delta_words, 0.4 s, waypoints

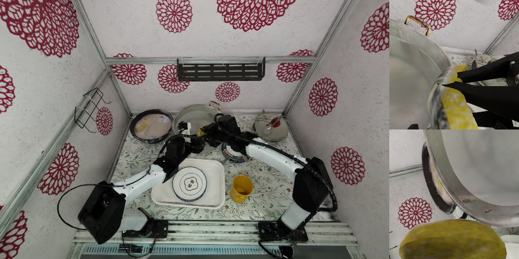R 32 630 506, -64 52 57, 31 85 -42, 47. L 9 620 476, 58 20 79, 76 -48 -43, 56. Camera 857, -2 76 64, 100 2 0

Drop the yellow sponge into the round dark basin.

R right 0 tipaway 0 close 5 L right 2 down 3 away 2 close 17
